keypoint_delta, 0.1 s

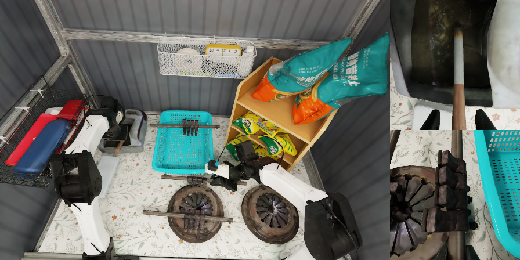R 86 749 337, -73 68 4, 7 2 100, 16. L -337 746 546, -13 94 31, 99 12 5, 35. Camera 871, 2 78 62, 100 -2 0

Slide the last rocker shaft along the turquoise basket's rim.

R500500500501500515499500484 L505486496513498505504497516
